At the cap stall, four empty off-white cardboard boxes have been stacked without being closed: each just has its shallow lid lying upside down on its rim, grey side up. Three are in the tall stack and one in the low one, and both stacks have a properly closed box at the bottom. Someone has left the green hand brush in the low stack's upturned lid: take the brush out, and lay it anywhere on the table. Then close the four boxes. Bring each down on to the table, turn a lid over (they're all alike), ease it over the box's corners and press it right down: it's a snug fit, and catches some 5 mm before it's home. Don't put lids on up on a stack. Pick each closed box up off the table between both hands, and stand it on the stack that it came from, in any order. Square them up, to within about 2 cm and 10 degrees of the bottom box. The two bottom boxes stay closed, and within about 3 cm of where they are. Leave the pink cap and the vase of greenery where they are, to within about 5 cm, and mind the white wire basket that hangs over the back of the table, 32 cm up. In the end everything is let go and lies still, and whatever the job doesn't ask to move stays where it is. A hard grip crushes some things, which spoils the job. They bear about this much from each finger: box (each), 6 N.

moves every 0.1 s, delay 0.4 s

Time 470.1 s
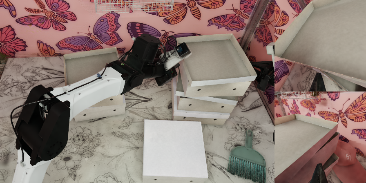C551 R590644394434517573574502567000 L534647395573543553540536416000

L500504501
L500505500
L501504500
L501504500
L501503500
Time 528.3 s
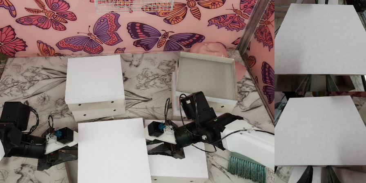C551 R506669330418557496490492599027 L456668325577563514511508401027

R472513515501483500500 L488507508498484510500
R474514515500484501500 L492508509499486508500
R479514508499489502500 L498512507500493504500
R483514502498492503500 L503515505500498500500
R483509495497495503500 L501514504500501497500
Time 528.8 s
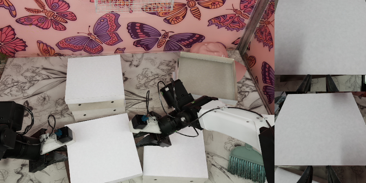C551 R497673338422561486476491597027 L447670326558578522526508404027

R480504497497496504500 L497510506500502497500
R477499498498496504500 L493506510501502497500
R478498498497497503500 L492503511502502496500
R482499496495498501500 L496503511502502496500
R487502494494498499500 L500502510502502495500
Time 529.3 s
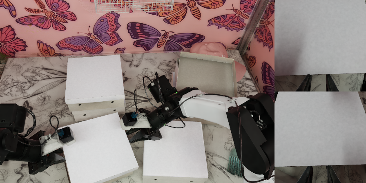C551 R492681344426564480467492594027 L443675327550583524534507406027

R491504492492498497500 L504503509501502495500
R492506491492498496500 L505504508501502495500
R494507491493499495500 L505505508501502495500
R494507490493499495500 L505506507500502496500
R497511490494499494500 L505509505500502497500
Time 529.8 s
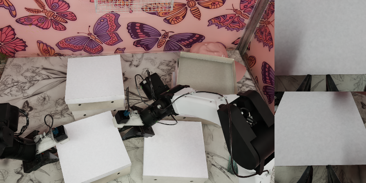C551 R486680347425563479465490593027 L438679328548585522537504407027

R500515491495500493500 L504510503501502498500
R504516491495500493500 L502511499500502499500
R508517492494500493500 L499513496498502500500
R512513493493500494500 L497510494497501500500
R516510494493501494500 L495507493497501500500
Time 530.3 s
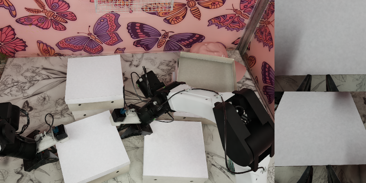C551 R485681348428566478465493593027 L437681330548586520537501407027

R516503496493501494500 L496500496
R517499497493502495500 L496496498
R516500497494502495500 L496496499
R516504494493502495500 L496498500
R515506493493502495500 L496502499
